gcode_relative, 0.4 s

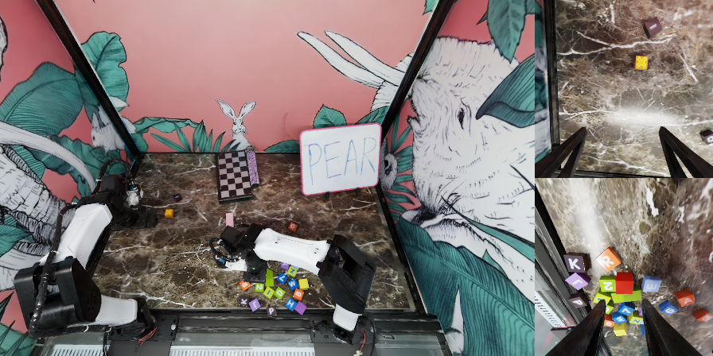R 149 -37 70, -1 -1 -100, 100 -7 -1, 48. L 296 366 127, 28 3 -96, 11 -99 0, 93. Camera -111 -73 895, 62 1 -78, 1 -100 0

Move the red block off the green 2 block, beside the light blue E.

T1 G91 G1 X0.1 Y-2.4 Z-3.9 A-0.4 B0.3 C0.2 S48.8
